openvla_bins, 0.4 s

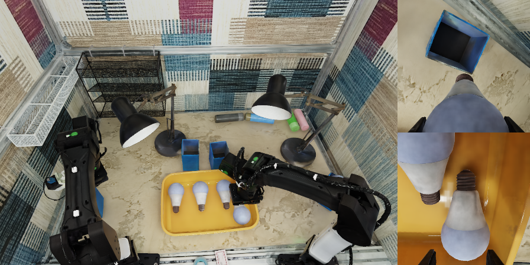R 155 248 817, -1 63 78, 99 -8 7, 44. L -354 143 742, -34 53 78, -58 -77 27, 65. Camera 886, 0 -65 -76

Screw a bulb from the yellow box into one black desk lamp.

127 128 128 129 127 129 120 120 131 131 119 124 121 148
